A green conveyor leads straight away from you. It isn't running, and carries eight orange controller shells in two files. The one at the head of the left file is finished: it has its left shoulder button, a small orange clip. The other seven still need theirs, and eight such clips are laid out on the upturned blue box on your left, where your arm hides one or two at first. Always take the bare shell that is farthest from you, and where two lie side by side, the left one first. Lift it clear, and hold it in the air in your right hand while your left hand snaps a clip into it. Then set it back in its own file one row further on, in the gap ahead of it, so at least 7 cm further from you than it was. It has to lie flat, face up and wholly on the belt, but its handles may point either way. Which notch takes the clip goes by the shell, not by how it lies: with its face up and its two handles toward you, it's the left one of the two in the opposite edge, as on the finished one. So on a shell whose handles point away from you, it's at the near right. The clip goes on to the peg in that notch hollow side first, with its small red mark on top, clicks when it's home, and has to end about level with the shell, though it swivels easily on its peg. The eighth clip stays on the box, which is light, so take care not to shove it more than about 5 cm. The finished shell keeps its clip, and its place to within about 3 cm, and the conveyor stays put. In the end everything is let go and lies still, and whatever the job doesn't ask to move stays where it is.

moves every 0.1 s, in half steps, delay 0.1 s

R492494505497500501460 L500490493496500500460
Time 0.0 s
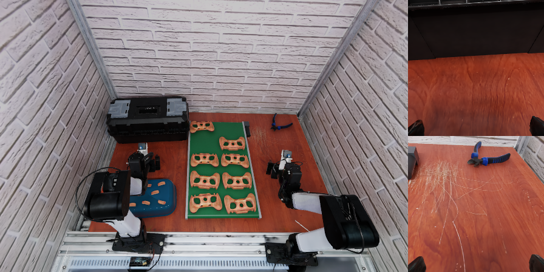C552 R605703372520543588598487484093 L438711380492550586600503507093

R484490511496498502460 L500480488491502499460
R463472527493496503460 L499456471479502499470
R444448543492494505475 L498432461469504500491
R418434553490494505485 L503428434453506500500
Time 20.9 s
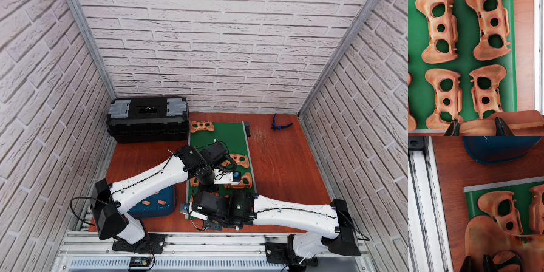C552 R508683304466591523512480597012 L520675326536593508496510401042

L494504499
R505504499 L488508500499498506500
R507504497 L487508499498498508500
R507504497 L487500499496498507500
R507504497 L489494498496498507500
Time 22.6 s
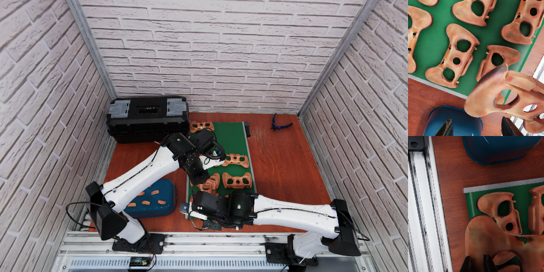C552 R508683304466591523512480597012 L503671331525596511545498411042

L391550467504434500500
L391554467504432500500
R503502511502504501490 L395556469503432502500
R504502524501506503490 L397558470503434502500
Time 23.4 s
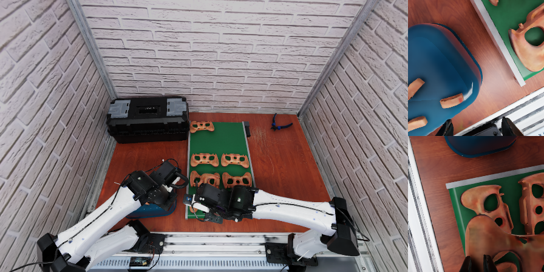C552 R512686313469591526521480596012 L472691316512598518589497454042

R513490632509536524490 L458540507505460503500
R511494636510536525490 L468528511505468503500
R508498636510536522490 L479512511507482504500
R507506638510536522490 L485504510507488504500
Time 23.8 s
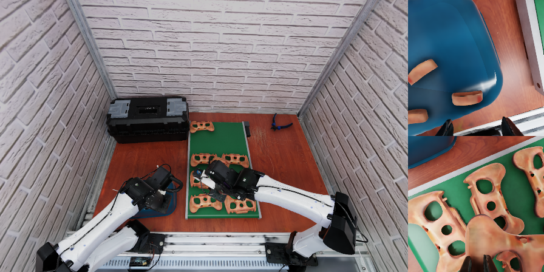C552 R518686337468587538546479586012 L466698315508598519596498473042

R506510640508536521490 L486500508507492504500
R504500643510538525490 L487500506507494504500
R500488647512540526490 L485500505507496504500
R499480652516540528490 L485502505506496506500
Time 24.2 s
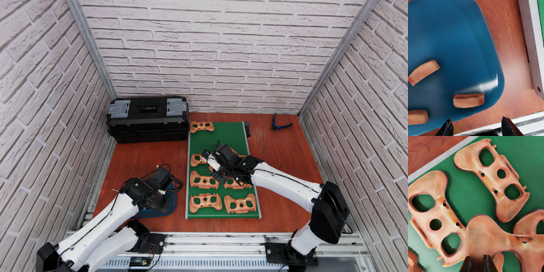C552 R524692358473585545565481574012 L466698316507598520597498475042

R501480653516540528490 L488502504504498505500
R505484653514542527490 L491502504
R507488654515542525490 L495500501
R507488654515542525490
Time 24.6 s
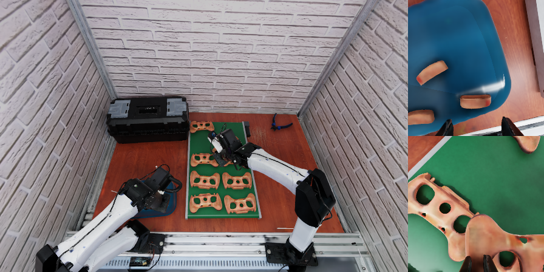C552 R527692380476581554581485557012 L464699316505597522597500477042

R512490650514544523490
R516492650514546523490
R519500642514546523490
R521508632513548522490
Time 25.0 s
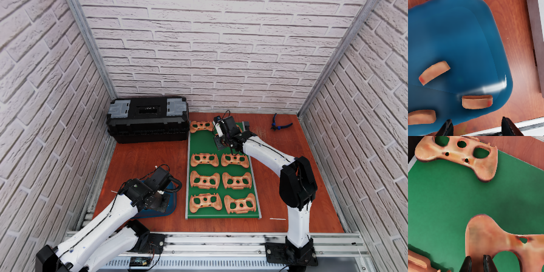C552 R531694402481577561592492538012 L464699317505597523597500477042

R518522616512548519490
R516530605512548519490
R516538585511542516490
R515540572511538513490
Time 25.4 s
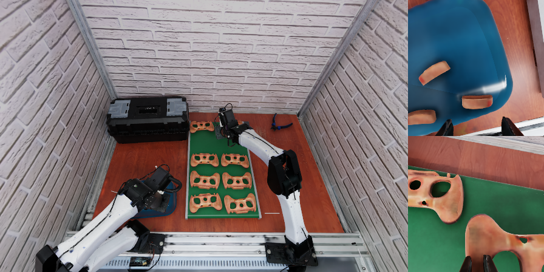C552 R534701418490574566599498517012 L464699317505597523597500477042

R510534553510528511490
R505526545513522510490
R501516533512514507490
R497510528513510506490
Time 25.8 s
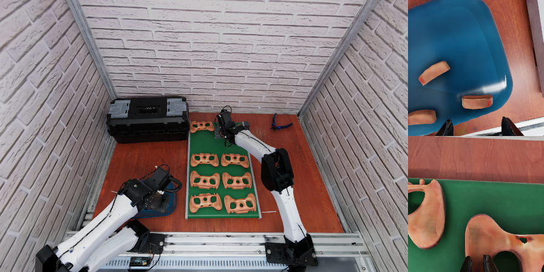C552 R535708422494574567600501507012 L464698317505597523597501476042

R497504524511508505490
R499500521511506502490
R500502519509506501490
R501504517507506500490
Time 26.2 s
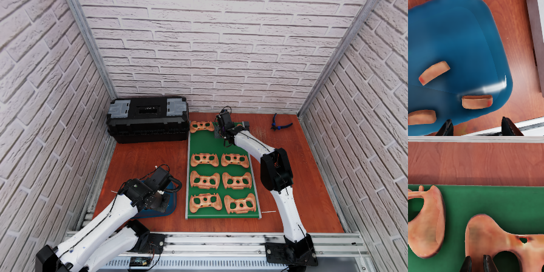C552 R535708423494572569600503506012 L464699317505597523597501476042

R502506515507506500490
R502504515506504501490
R501502514506504501490
R498496511
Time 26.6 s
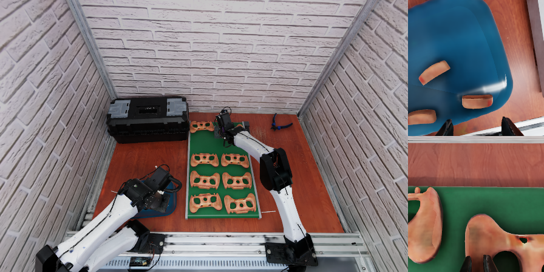C552 R535709424495572569600502505012 L464699316505597522597501476042

R499496506
R500496504
R501496503
R497496501
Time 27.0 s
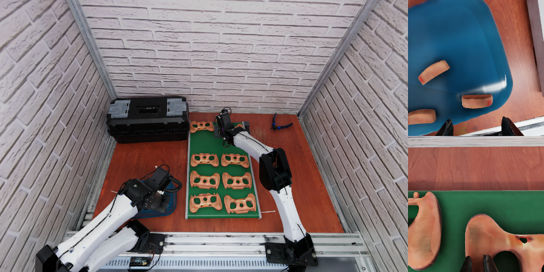C552 R535709425495571571600503504012 L464699316505597522597500476042

R497496501
R499496502
hold
hold
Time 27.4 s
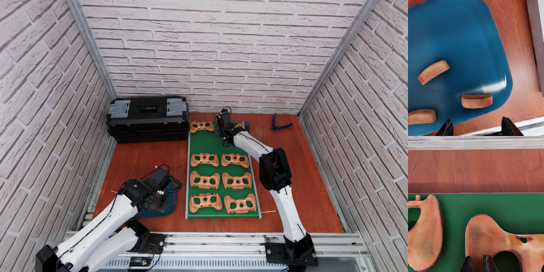C552 R535708426495570571600503504012 L464699316505597522597500476042

R499502497
R499502497
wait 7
R499504497
R499506497
R499506497
R501506498
R501506498
R501506498
R501506498
R501506498
R501506498
R501506498
R501506498
R498504499
hold
hold
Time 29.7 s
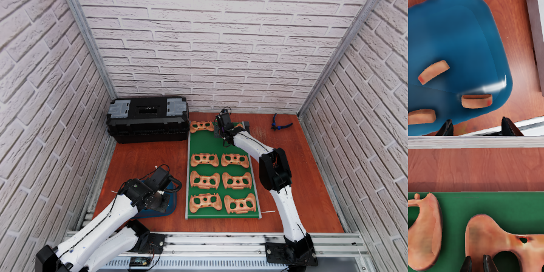C552 R535709425495570571600503504012 L464699316505597522597500476042

hold
R500498500500500500514
R500492500500500500512
R500484500500500500512
R500476500
R499456495
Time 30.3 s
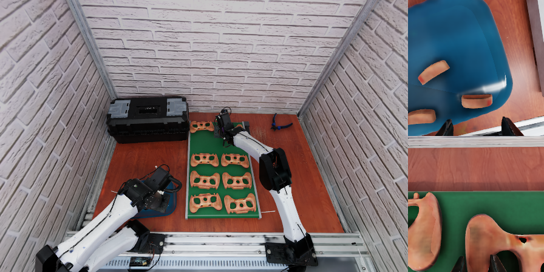C552 R535709425495571571600503504024 L464699316505597522597500476042

R497434489
R495416466497500501505
R490398447497500501505
R482392414497500501500
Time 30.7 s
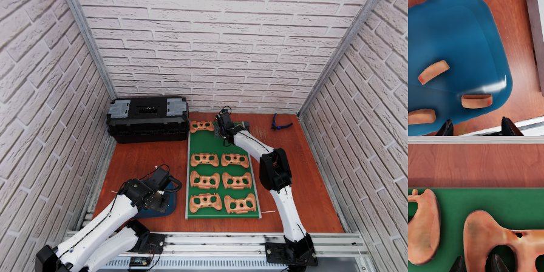C552 R535707423497573568600501503028 L464699316505597522597500476042

R473398387495500501500
R472426366491500499500
R473450360488502500500
R482474360487504499500
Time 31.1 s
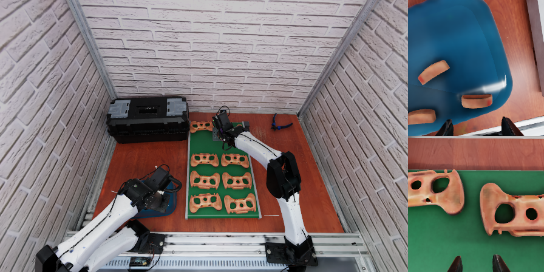C552 R531697407496575566600501505029 L464699316505597522597500476042

R485480367488504497500
R490486382489506498500
R493490393489506498500
R498498415491506499500
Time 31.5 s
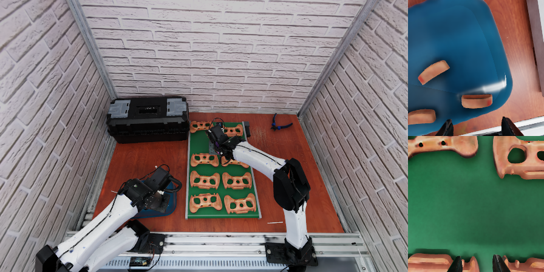C552 R526699385497581559600500506029 L464699316505597522597500476042

R501502433491506499500
R505498454494506499500
R505492465
R506482475
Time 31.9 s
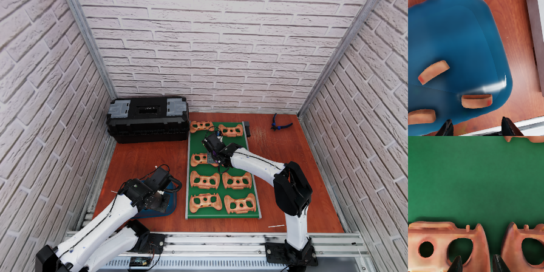C552 R525703378499583555600499504029 L464699316505597522597500476042

R507478481
R506470487
R505468489
R503472490
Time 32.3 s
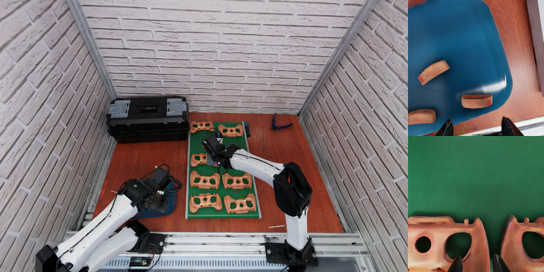C552 R526703377499584555600499503029 L464699316505597522597500476042

R502484492
R504500493
R503508495
R502506497
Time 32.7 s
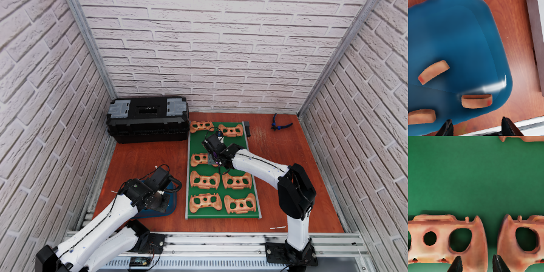C552 R526700376499583556600499503029 L464699316505597522597500476042

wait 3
R497508505 L499506502
R498514508499500502500 L501510503
R498526515 L502518504
R496536521498500503500 L501524505
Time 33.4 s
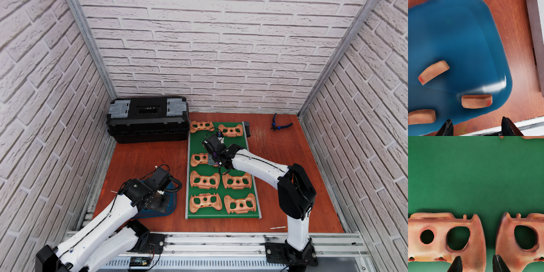C552 R526700376500583556600499503029 L465698317505597523597500476042

R497544524 L500530504
R496546518 L499526502
R498548515495498501500 L499524502
R499544513495498501500 L499524502
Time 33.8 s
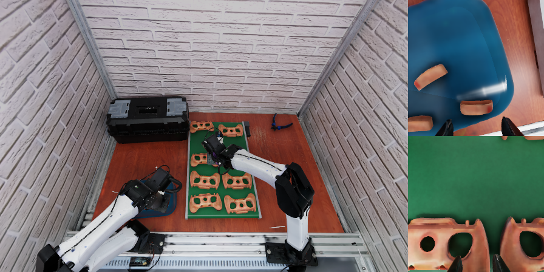C552 R526702377499583556600500502029 L465700317506597523597500476042

R498544515495498501500 L499528502
R498546515495498501500 L498528499
R497544512495496501500 L500524500
R498540511495496501500 L498522499
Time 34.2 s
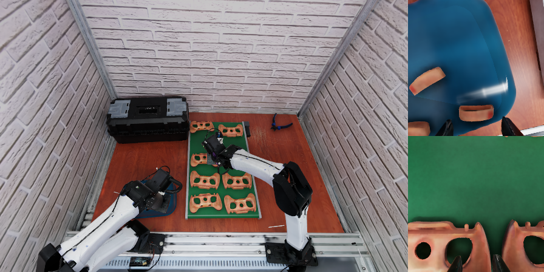C552 R526705378499583556600500502029 L465702317506597523597500476042

R498538511496496500500 L498522499
R498536511 L498520499
R498536508496496500500 L498518499
R499532506496496500500 L498514499
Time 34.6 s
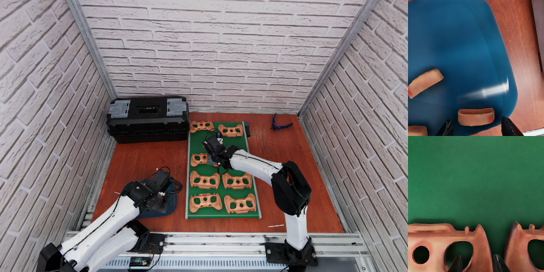C552 R525706379498583556600501502029 L465703317506597524597500476042

R499530506 L497514498
R499528506496498500500 L497514498
R500528507496498500500 L497512498
R500526504 L498508499
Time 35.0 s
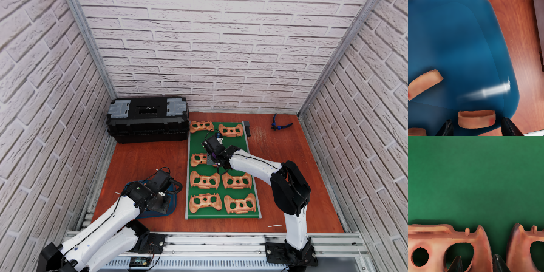C552 R525707379498583556600501502029 L465704317506597523597500476042

R501514503
R499504502
hold
hold
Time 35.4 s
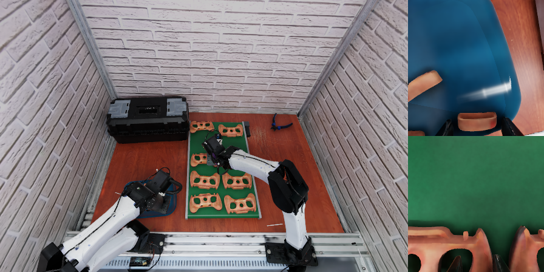C552 R525710380498584554600501503029 L465705317506597523597500476042

hold
hold
R501500498498500499471 L500500500500498500460
R501500498498500499471 L500500500500498500460
R501500498498500499488 L500500500500498500472
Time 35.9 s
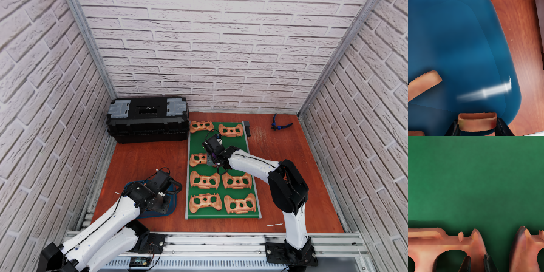C552 R525710380498584554600501503012 L465705317506597523597500476029

R500500500500500500488 L500500500500500500472
R500500500500500500488 L500500500500500500472
R500492500 L500494500
R500482500 L500488500
R498462499500496500490 L502474501500502500490
R499440497500492500490 L503462502500506500490
R492420498502478501490 L512442507502516501490
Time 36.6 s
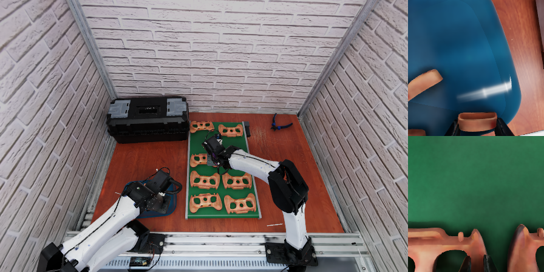C552 R526710379498585553600500504012 L465704317506597523597500476029

R487400499504466505490 L515434509501526505490
R482390496506448509490 L524434515502540508490
R475384494508432510490 L529436518501552510490
R466396486510420511490 L537444525502562513490
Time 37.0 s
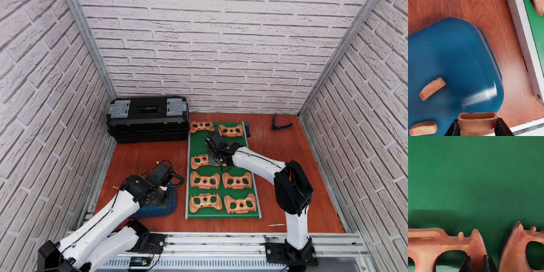C552 R525702378489587549597499524012 L468694321508597525593502463029

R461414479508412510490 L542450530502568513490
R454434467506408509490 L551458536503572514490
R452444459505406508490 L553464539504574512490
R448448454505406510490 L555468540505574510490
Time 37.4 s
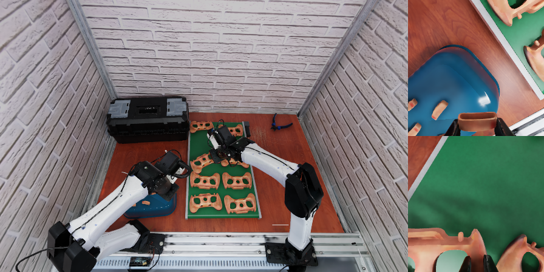C552 R521696375470587539580501560012 L475688328507597522576509436029

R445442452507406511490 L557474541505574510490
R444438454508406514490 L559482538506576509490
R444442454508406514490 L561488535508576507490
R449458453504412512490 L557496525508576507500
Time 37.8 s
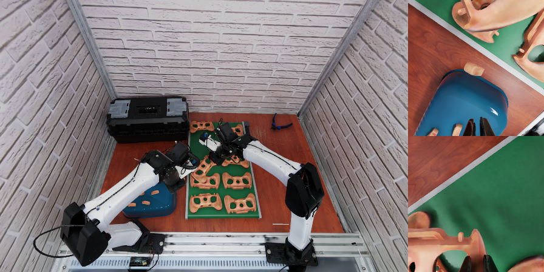C552 R515691369453585523547502588012 L482687334508598519550513414000

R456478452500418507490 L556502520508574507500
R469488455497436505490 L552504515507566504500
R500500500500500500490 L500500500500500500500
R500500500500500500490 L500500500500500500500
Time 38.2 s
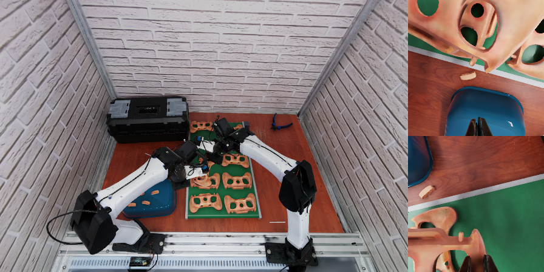C552 R511690366448585509520502598012 L486689336509598518526515404000

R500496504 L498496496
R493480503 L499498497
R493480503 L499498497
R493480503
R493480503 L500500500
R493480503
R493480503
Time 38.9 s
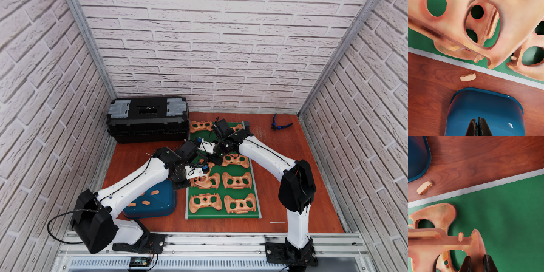C552 R511692366450586509522502598012 L487689336509598518527515405000

R495484501
R497490498
R498494496
R498494496
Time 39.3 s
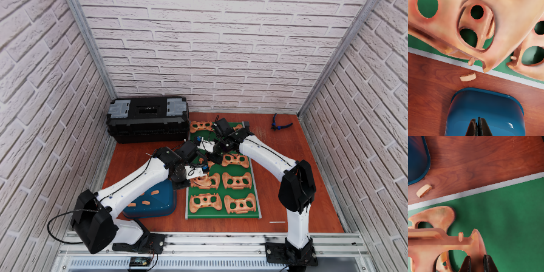C552 R511691367449586510522501598012 L487689336509598518526515405000

R498494496
R499494497
R499494497
R501496498
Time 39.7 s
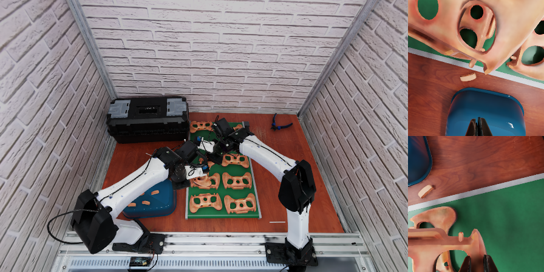C552 R511691366449585509521502598012 L487689336509598518526515405000

R500496500
R500496500
R500496500
R500496500
R500496500
R500496500
R500496500
R500496500
R500496500
R500496500
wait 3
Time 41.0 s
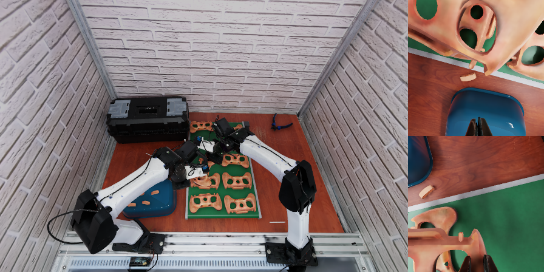C552 R511690366448585510521502598012 L487689336509598518526515405000

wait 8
R506500506 L499500502498492499500
R514498511500504500490 L499502502498486499500
R531496526502510501490 L497504505495470497500
R546494540502514501490 L496508507493458496500
R564494553502518501490 L493510512489440495500
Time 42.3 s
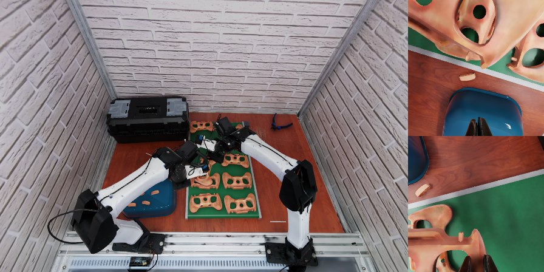C552 R514689370449585512525501597012 L487690336508598517534513407000

R575496562502522501490 L492510514490428494500
R570498559502520501490 L491508515488420493500
R560496551502518501490 L492504516489416491500
R541496537502512501490 L491502518489414491500
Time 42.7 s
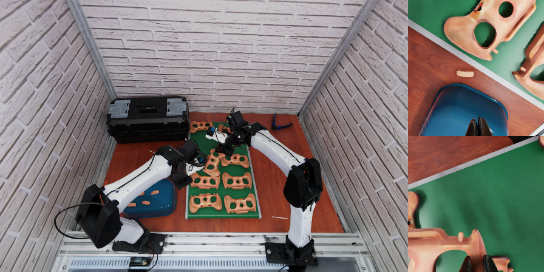C552 R526689379450585518536501593012 L485692338505599514560508420000

R524494526503508502490 L492504516488412493500
R508496514 L494504513488412493500
R500498507 L493506512488412493500
R499498506 L493506512488412493500
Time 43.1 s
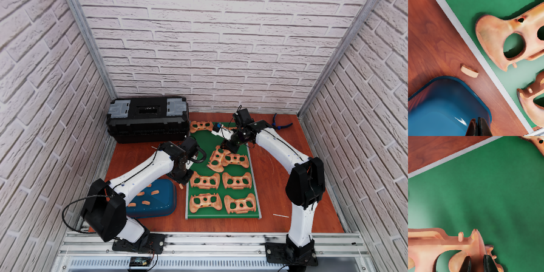C552 R531688382451585521540501591012 L484694340503599511587503450000

R497498505 L493506512489412495500
R497498505 L493506512488412497500
R497498505 L494506510489412498500
R498500503 L491506511489412498500
